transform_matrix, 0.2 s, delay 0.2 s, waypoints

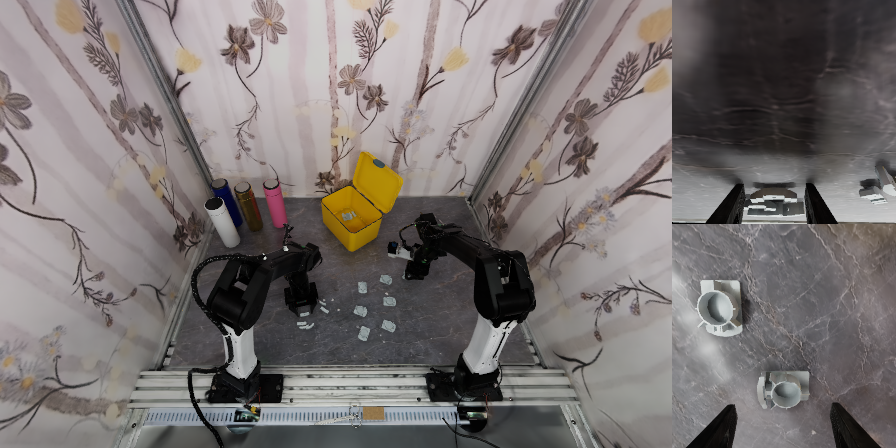R 357 -212 45, 8 20 -98, 93 -36 0, 65. L 219 157 15, -33 -8 -94, 23 -97 0, 41. Camera -131 62 897, 63 -1 -77, -1 -100 1
right matrix: 0.353 0.932 0.078 0.357 0.910 -0.361 0.202 -0.212 0.217 0.000 -0.976 0.045; gripper: 0.065
left matrix: 0.916 0.229 -0.329 0.219 0.215 -0.973 -0.079 0.157 -0.338 0.002 -0.941 0.015; gripper: 0.041

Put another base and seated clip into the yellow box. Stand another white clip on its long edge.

right matrix: 0.363 0.928 0.079 0.358 0.908 -0.372 0.191 -0.212 0.207 0.002 -0.978 0.040; gripper: 0.066
left matrix: 0.917 0.230 -0.327 0.219 0.217 -0.973 -0.078 0.158 -0.336 0.000 -0.942 0.016; gripper: 0.042
